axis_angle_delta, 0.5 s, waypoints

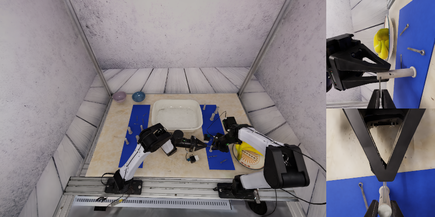R 226 -213 58, 6 40 -92, 99 -13 1, 13. L 233 -160 62, -9 -99 -3, 0 4 -100, 2. Camera -157 50 862, 65 6 -76, 4 -100 -4

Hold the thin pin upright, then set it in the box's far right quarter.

right position: -0.5 -0.3 -0.3; rotation: 0.98 0.04 0.20 6.1; gripper: 0.0
left position: -0.3 -1.9 -0.1; rotation: -0.80 -0.54 0.26 0.2; gripper: 0.0
